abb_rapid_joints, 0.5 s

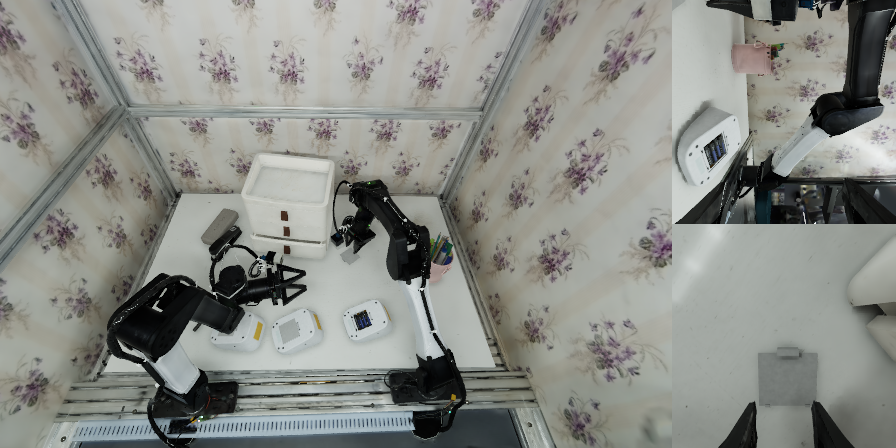R joints 14 148 138 -87 -15 -111, 435 -136 59, -17 24 -96, 81 58 0, 35. L joints -26 99 22 77 54 -92, 251 29 161, 18 -98 -1, 2 -1 100, 71. Camera -145 -16 882, 64 -7 -77, -6 -100 3
T_ROB_R: MoveAbsJ [13.8,148.4,137.8,-87.2,-15.2,-111.1], vmax, fine, tool0;
T_ROB_R: g_MoveTo 35.0;
T_ROB_L: MoveAbsJ [-26.3,98.6,21.6,77.5,54.1,-91.8], vmax, fine, tool0;
T_ROB_L: g_MoveTo 70.8;

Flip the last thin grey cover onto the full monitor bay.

T_ROB_R: MoveAbsJ [17.0,145.9,126.3,-77.4,-15.8,-107.5], vmax, fine, tool0;
T_ROB_R: g_MoveTo 36.0;
T_ROB_L: MoveAbsJ [-26.3,98.6,21.6,77.5,54.1,-91.7], vmax, fine, tool0;
T_ROB_L: g_MoveTo 71.1;
